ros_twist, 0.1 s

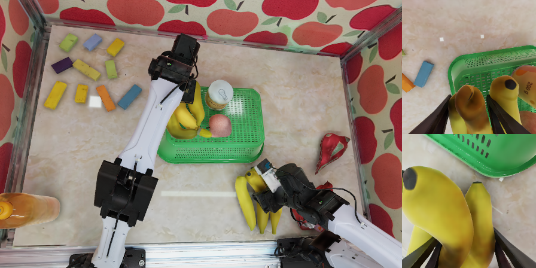R 187 -169 27, 23 19 -95, 54 -84 -4, 73. L 466 118 134, 26 -14 -96, -16 -98 10, 59. Camera 149 194 849, 26 -19 -95, -5 -98 19

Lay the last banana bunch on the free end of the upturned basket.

right_twist: {linear: {x: -0.001, y: -0.001, z: 0.269}, angular: {x: -0.03, y: 0.05, z: -0.09}}
right_gripper: {position: 0.032}
left_twist: {linear: {x: 0.007, y: 0.000, z: 0.010}, angular: {x: 0.00, y: 0.00, z: 0.00}}
left_gripper: {position: 0.065}
